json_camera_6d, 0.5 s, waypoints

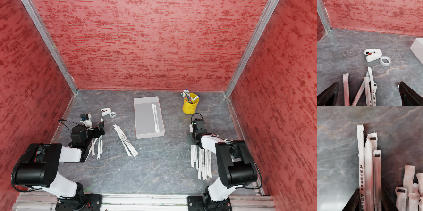R 211 201 973, 2 18 98, 100 7 -3, 28. L -369 104 938, -1 -51 86, 100 -6 -3, 90. Camera 894, 1 -63 -78
{"right": {"position": [0.211, 0.201, 0.973], "rotation": [0.080, -0.981, 0.178, 0.997, 0.075, -0.035], "gripper": 0.028}, "left": {"position": [-0.369, 0.104, 0.938], "rotation": [-0.070, -0.856, -0.513, 0.998, -0.063, -0.030], "gripper": 0.090}}

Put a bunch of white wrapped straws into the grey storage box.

{"right": {"position": [0.211, 0.165, 0.942], "rotation": [0.085, -0.989, 0.120, 0.996, 0.081, -0.037], "gripper": 0.027}, "left": {"position": [-0.369, 0.103, 0.938], "rotation": [-0.070, -0.855, -0.513, 0.998, -0.063, -0.030], "gripper": 0.090}}
